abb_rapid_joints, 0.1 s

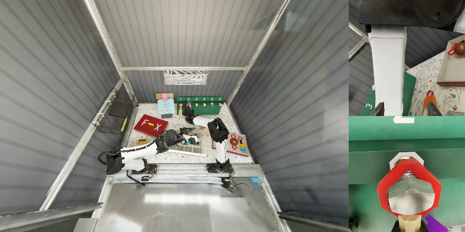R joints 31 120 80 11 35 14, 532 -94 129, 91 -12 -40, -11 -99 5, 16. L joints -66 70 46 23 1 47, 171 -82 305, 39 -92 -3, -64 -24 -73, 44. Camera -147 49 897, 61 1 -79, -1 -100 -2
T_ROB_R: MoveAbsJ [31.0,119.8,80.4,10.8,35.4,14.2], vmax, fine, tool0;
T_ROB_R: g_MoveTo 16.3;
T_ROB_L: MoveAbsJ [-65.7,70.4,45.8,23.2,1.4,47.4], vmax, fine, tool0;
T_ROB_L: g_MoveTo 44.4;

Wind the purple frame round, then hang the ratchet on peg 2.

T_ROB_R: MoveAbsJ [30.7,120.1,80.7,10.5,34.6,14.0], vmax, fine, tool0;
T_ROB_R: g_MoveTo 37.2;
T_ROB_L: g_MoveTo 44.1;
